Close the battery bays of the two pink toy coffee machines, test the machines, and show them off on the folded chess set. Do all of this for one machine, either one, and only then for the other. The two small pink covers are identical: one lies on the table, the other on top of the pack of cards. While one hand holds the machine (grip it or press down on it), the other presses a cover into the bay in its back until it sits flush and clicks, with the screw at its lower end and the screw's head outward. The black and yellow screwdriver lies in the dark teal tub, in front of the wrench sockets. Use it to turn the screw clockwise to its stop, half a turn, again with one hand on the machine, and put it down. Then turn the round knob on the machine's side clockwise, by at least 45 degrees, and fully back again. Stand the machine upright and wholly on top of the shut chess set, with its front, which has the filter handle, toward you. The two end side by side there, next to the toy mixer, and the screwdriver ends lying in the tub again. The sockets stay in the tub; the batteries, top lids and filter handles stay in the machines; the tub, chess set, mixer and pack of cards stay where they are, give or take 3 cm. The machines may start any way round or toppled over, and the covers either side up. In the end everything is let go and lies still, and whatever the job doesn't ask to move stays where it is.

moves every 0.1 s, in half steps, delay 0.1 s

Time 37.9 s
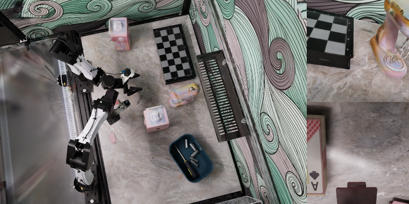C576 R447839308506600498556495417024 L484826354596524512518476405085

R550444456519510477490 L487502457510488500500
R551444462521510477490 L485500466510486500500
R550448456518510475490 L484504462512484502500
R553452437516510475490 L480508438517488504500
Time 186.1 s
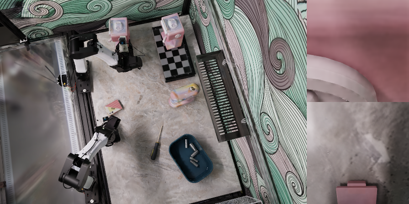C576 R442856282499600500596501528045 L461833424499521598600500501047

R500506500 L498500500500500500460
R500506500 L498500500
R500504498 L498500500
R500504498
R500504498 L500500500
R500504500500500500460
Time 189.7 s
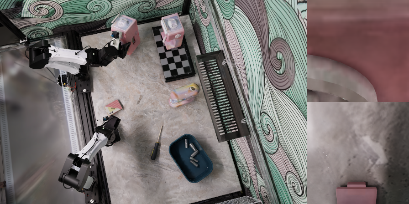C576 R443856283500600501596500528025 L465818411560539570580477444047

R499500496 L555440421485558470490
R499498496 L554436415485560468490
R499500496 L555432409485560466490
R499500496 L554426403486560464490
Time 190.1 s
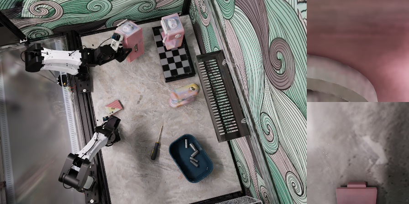C576 R443856283500600501596500528025 L468818401575543549564468431047

R499500496 L553422399486560462490
R499500496 L553418395486562460490
R499500496 L551414395483562458490
R499500496 L550410393483560456490
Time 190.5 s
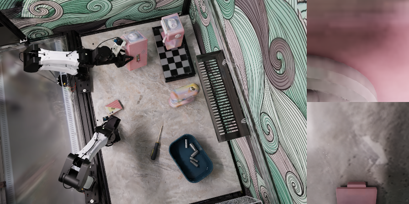C576 R443856283500600501596500528025 L472818388586545525545458421047

R499480496 L550406389483562454490
R499462496 L549398387481562452490
R499440496 L552394389480562448490
R503420504 L550390391480562446490
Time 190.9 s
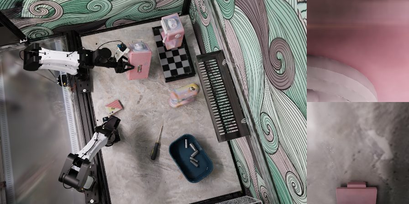C576 R442855281499600498596502528025 L474819377589546503528450418047

R503428506 L544388416484548448490
R510426513508506497490 L542386415484548446490
R517424516510512498490 L541384413483552444490
R534424537520522497490 L542392403479558444490
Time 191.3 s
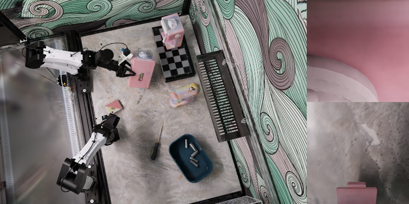C576 R443847283499600499596501527025 L476820367589542482512441420047

R547426556529532493490 L539396399477564445490
R554436563534538495490 L535398400477566443490
R555440570536540495490 L529404400475568445490
R559440580540542494490 L526404403475568445490
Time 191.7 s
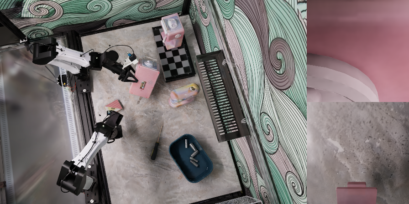C576 R450838290504599510599495510025 L481822356583534456492430429047

R559442584542542494490 L520410406475570445490
R561446584542544494490 L514420417480562448490
R564448585542544494490 L511432425482556450490
R566444587543544493490 L505440441489544453490
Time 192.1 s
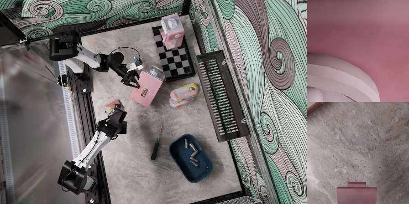C576 R457834299510597522599492491025 L483824348575525439477423440047

R568440589543544491490 L501448453493536457490
R572436588545544491490 L498458462496528460490
R574434590545544489490 L497468466497524464490
R574436584543544489490 L493478471497520470490
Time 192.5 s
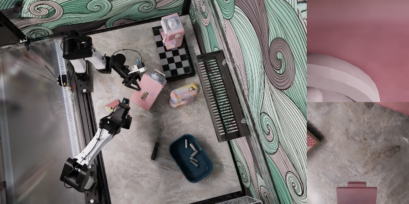C576 R465830310517592534595493470025 L484825345571517432467423446047

R570438576539540490490 L490484473499518478490
R563440565535534489490 L488488476500516484490
R550446547529526490490 L488488476500516488490
R545448542525522490490 L488494477499514492490
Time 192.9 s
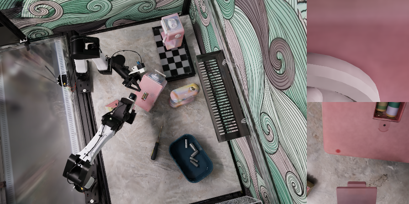C576 R473826319526587542588497452025 L485826345571513431463424447047

R540450538523518490490 L486498478499514494490
R541450540523518488490 L486502478500514498490
R538452537523516488490 L486504478500514500490
R536452535521514489490 L486508478498514502490
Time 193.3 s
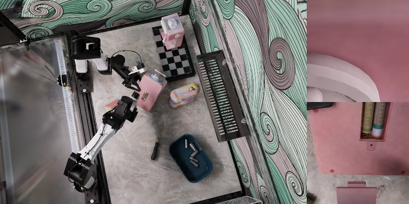C576 R475825321530585544584498446025 L485826345571513431462424447047

R536450535521512489490 L486510478499514504490
R536450535521512489490 L485514478499512504490
R536450535521512489490 L485516478499512506490
R531454530519510489490 L485516478499512506490
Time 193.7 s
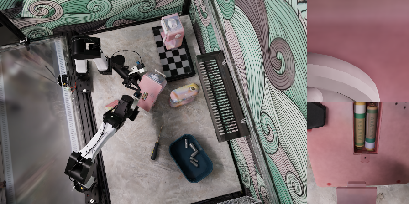C576 R478824323533583545582499442025 L485826345571513431462424447047

R526456526517508489490 L485516480499512506490
R523458521515506492490 L485516480499512506490
R521458521513504492490 L485516478499512506490
R521458521513502492490 L485516480499512506490
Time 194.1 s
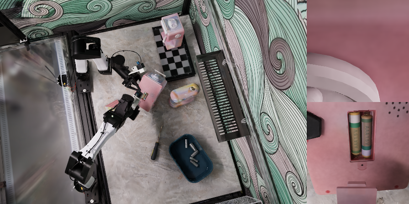C576 R479823324535582546580500440024 L484826345571513431462424447047

R521460519513502490490 L485516480499512506490
R517466516511502492490 L485516480499512506490
R510476511507502495490 L485516480499512508490
R507482505505500495490 L485516480499512508490
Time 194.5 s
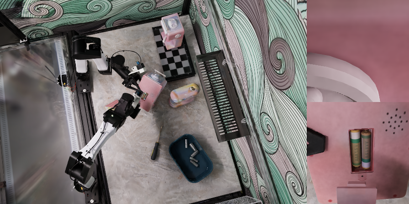C576 R480820326537579549580500439025 L484826345571513431462424447047

R505488503 L487516480499512508490
R500494500 L487516480499512508490
R499496496 L487516480499512508490
R497498496 L487516482497512509490
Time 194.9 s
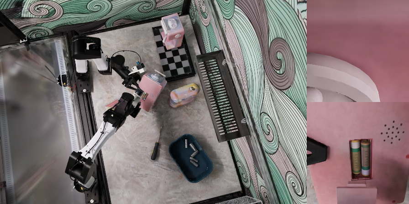C576 R481818327538577550579500439025 L484826345571513431462424447047

R497498496 L487516482497512509490
R497498496 L487514482497512509490
R497498496 L487514482497510509490
R497498496 L487514482497510509490
R497498496 L487514484497510509490
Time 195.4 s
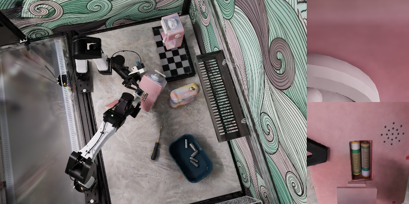C576 R481818327539577551579500439025 L484826344571512430461425447047

L488512486497510509490
R500504498 L488512486497510507490
R500504498 L488512486497510507490
L488512486497510507490
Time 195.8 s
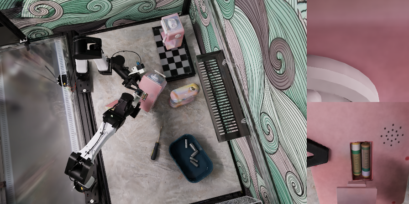C576 R481818327539577551579500439025 L484826344570512430461425447047

L488510486497508509490
L490510487499508508490
L490508487499508506490
L490508487499508506490
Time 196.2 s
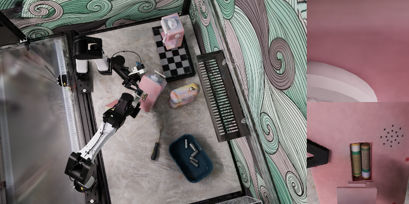C576 R481818327539577551580500439025 L484827344570512430461424447047

R512512510500498500490 L490508487499508506490
R521520519500494500490 L490508489499508506490
R523522521502494500490 L490508487499508506490
R524528527502492500490 L490508487499508506490
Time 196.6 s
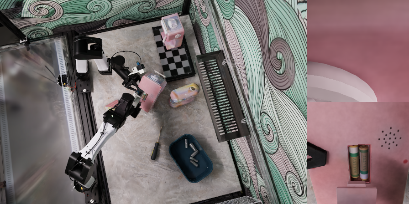C576 R483819327539577551580499440025 L484827344570513430461424448047

R521524531504492501490 L490508487499508506490
R519520533504490501490 L490508487499508506490
R519516531504492501490 L490508489499508506490
R517512530504492499490 L490508489499508506490
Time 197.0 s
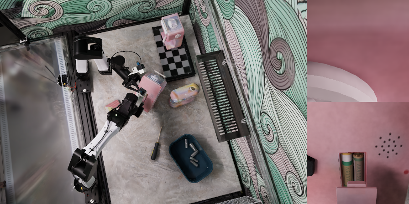C576 R486822329538577551581498442025 L484827344570513430461424448047

R514514528504494499490 L490508487499508506490
R512516528504494501490 L490508487499508506490
R512518526 L490508489499508506490
R512514523 L490508489499508506490
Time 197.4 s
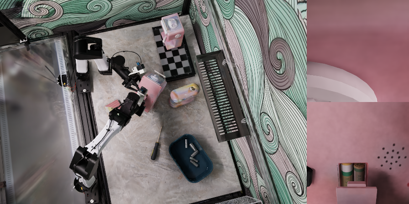C576 R487823331538576553583498444025 L484827344570513430461424448047

R509508519 L490508489499508506490
R507504517 L490508489499506506490
R507504517 L490508489499506506490
R507506517 L490508489499506506490
R505506517 L490508489499506506490
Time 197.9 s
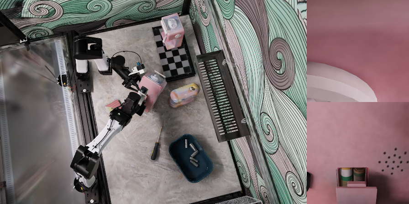C576 R487824332537576553583499444025 L484827344570513430461424448047

R504508512 L490508489499506506490
R501508506 L490508489499506506490
R501502504 L490508489499506506490
L490508489499506506490
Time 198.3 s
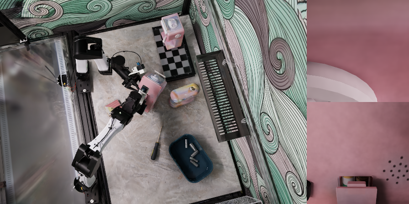C576 R488825333536576554583500445025 L484827344570513430461424448047

L490508489499506506490
L490508489499506506490
L490508489499506506490
L490508489499506506490
R498504498 L490508489499506506490
R497506496 L490508489499506506490
R497510496 L490508489499506506490
R497512496 L490508489499506506490
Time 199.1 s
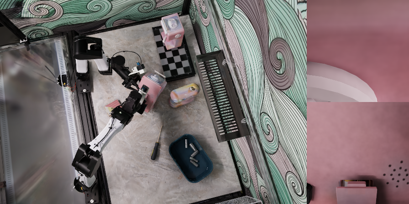C576 R488824334536575555583500445025 L484827344570513430461424448047

R498518498 L490508489499506506490
R498522498 L490508489499506506490
R500528500 L490508489499506506490
R500528502 L490508489499506506490
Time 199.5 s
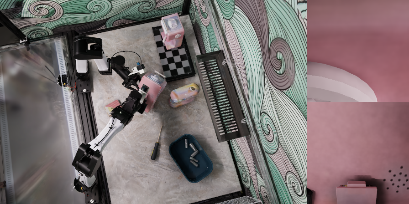C576 R489824335537574556583500445025 L484827344570513430461424448047

R497528496494502503490 L490508489499506506490
R495528493492502503490 L490508489499506506490
R492526489493502505490 L490508489499506506490
R490526489491502505490 L490508489499506506490
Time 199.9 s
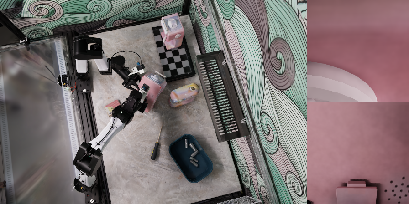C576 R490824336538573557583500445025 L484827344570513430461424448047

R490526489491500505490 L490508489499506506490
R490524489493500505490 L490508489499506506490
R492524487493500505490 L490508489499506506490
R492524489493500505490 L490508489499506506490
R492524489493500505490 L490508489499506506490
R492524489493500505490 L490508489499506506490
R492524489493500505490 L490508489499506506490
R492522489493500505490 L490508489499506506490
R492524489493500505490 L490508489499506506490
R492512487494500503490 L490508489499506506490
R492500487496500503490 L490508489499506506490
R492490487498500500490 L490508489499506506490
R490478487500500500490 L490508489499506506490
R490480487 L490508489499506506490
R492480487 L490508489499506506490
R492480487 L490508489499506506490
R492480487 L490508489499506506490
R492480487 L490508489499506506490
R494480487 L490508489499506506490
R494482489 L490508489499506506490
R495482493 L491508493497504509490
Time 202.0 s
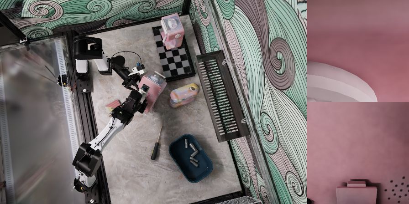C576 R488824334537574556583500445025 L484827343569513429460425448047

R498486498 L491508493497504509490
R508480511507500495490 L491508493497504509490
R513470518513500492490 L491508493497504509490
R513470518511500492490 L491508493497504509490
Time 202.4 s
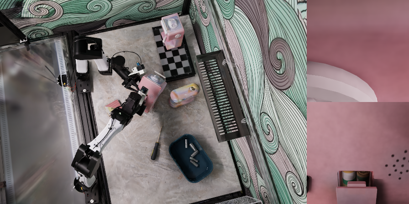C576 R487826332535577553583500445025 L484827343569513429460425448047

R511472519511500492490 L491508493497504509490
R511472519511500492490 L491508493497504509490
R511474517509500495490 L491508493497504509490
R508478511507502495490 L491508493497504509490
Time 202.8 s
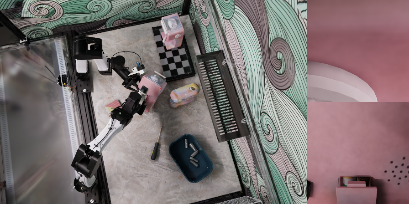C576 R488825333536575555583500445025 L484827343569513429460425448047

R505482507506500497490 L491508493497504509490
R505486505 L491508493497504509490
R503490504 L491508493497504509490
R500494502 L491508493497504507490
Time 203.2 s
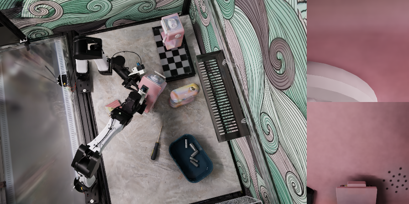C576 R488823334537573557583500445025 L484827343569513429460425448047

L491508493497504509490
L491508493497504509490
L491508493497504507490
L491508493497504507490
L491508493497504507490
R495508497498502502490 L491508493497504509490
R493512493 L491508493497504509490
R492516489494504503490 L491508493497504507490
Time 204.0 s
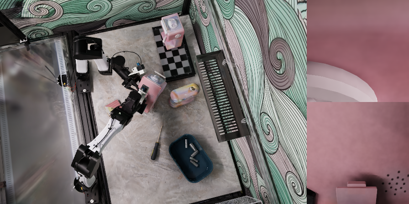C576 R488822334538573557583500444025 L484827343569513429460425448047

R492522487494504503490 L491508493497504507490
R492524487492504503490 L491508493497504507490
R492526487492504503490 L491508493497504509490
R492524487492502503490 L491508493497504509490
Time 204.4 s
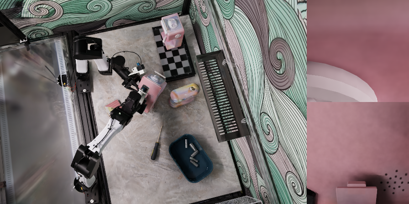C576 R488822334538573557582501443025 L484827343569513429460425448047

R492524487492502503490 L491508493497504507490
R490524487492502503490 L491508493497504507490
R490524489492502503490 L491508493497504507490
R492522489492500503490 L491508493497504509490
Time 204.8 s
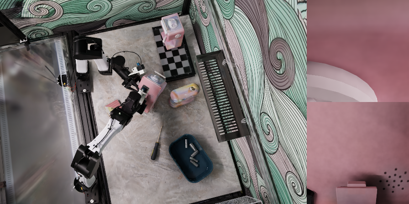C576 R488823333538574556582501443025 L484827343569513429460425448047

R495514493 L491508493497504509490
R499510494 L491508493497504507490
R499508496 L491508493497504507490
R500506498 L491508493497504507490
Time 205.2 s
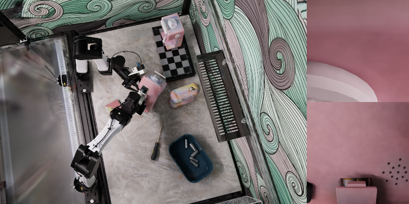C576 R487824333537575554582501443025 L484827343569513429460425448047

R500504500 L491508493497504507490
L491508493497504509490
L491508493497504509490
R501504504 L491508493497504507490
R501506506500498500490 L491508493497504507490
R503510508 L491508493497504507490
R505514509 L491508493497504507490
R508518513 L491508493497504509490
R508520515 L491508493497504509490
R508520515 L491508493497504507490
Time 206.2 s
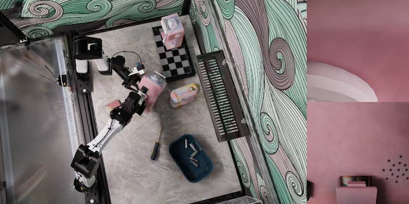C576 R487825332537576554582500443025 L484827343569513429460425448047

R508514515 L491508493497504507490
R508508515 L491508493497504507490
R508508513 L491508493497504507490
R508508513 L491508493497504509490
R508508513 L491508493497504509490
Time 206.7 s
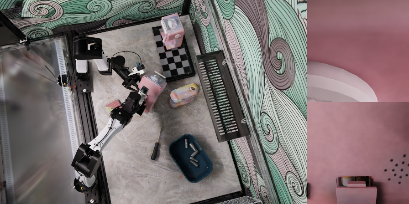C576 R487826333537576554582500443025 L484827343569513429460425448047

R506508511 L491508493497504507490
R505506507 L491508493497504507490
R503504506 L491508493497504507490
R503504504 L491508493499506506490
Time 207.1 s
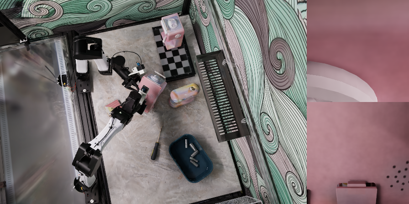C576 R488826334537576554582500443025 L484827343569513429461424448047

R501504504 L491508491499506506490
R501506504 L491508491499506506490
R501506504502498500514 L491508491499506504490
R501504504502500500512 L491508491499506504490
R501504504502500500510 L491508491499506504490
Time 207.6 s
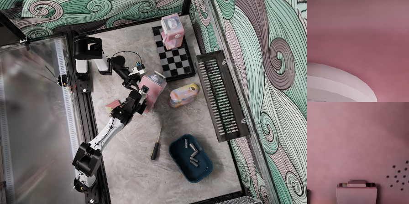C576 R489826333538576553582499442036 L484827344569513429461424448047

R495506507 L491508491501506504490
R495506507 L491508491501506504490
R495506507 L491508491501506504490
R495506507 L491508491501506504490
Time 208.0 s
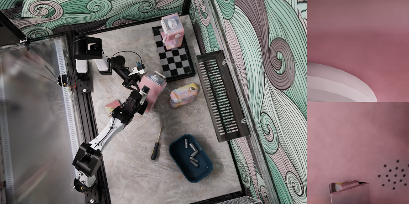C576 R489826333538576553582499442036 L484827344569513429461424448047

R495506507 L491508491501506504490
R490496500 L491508491501506504490
R485486494 L491508491501506504490
R484478488500498500500 L491508491501506504490
R481468483498496500500 L491508491501506504490
R481468483 L491508491501506504490
R481468483 L491508491501506504490
R484466486 L491508491501506504490
R484464488 L491508491501506504490
R489466492 L491508491501506504490
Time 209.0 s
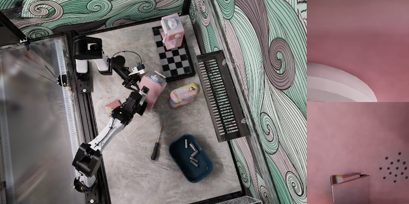C576 R488826332537577552582499443036 L484827344569513429461424448047

R491482493 L491508491501506504490
R495500495 L491508491501506504490
R497512496 L491508491501506504490
R497512496 L491508491501506504490
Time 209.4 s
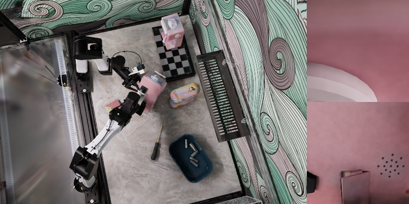C576 R487821331538575554583499444036 L484827344569513429461424448047

R500510498 L491508491501506504490
R500508500 L491508491501506504490
R500506500 L491508491501506504490
R502506502 L491508491501506504490
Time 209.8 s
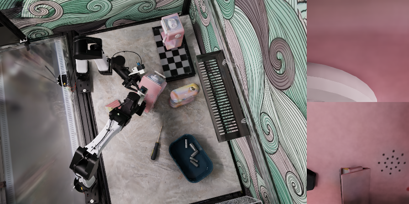C576 R487822331537576553583499444036 L484827344569513429461424448047

R502506502 L491508491501506504490
R500504502 L491508491501506504490
R500504502 L491508491501506504490
R502504502 L491508491501506504490
R502504502 L491508491501506504490
R502504502 L491508491501506504490
R502504502 L491508491501506504490
R502504502 L491508491501506504490
L491508491501506504490
L491508491501506504490
L491508491501506504490
L491508491501506504490
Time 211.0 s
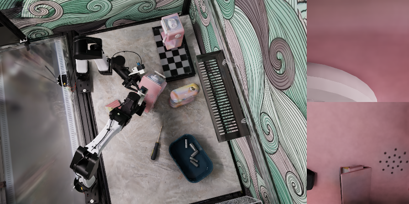C576 R487823331537576553583499444036 L484827344569513429461424448047

L491508491501506504490
R501500504502500502473 L491508491501506504490
R501502508500500502473 L491508491501506504490
R501502506500500502486 L491508491501506504490
R501498506 L491508491501506504490
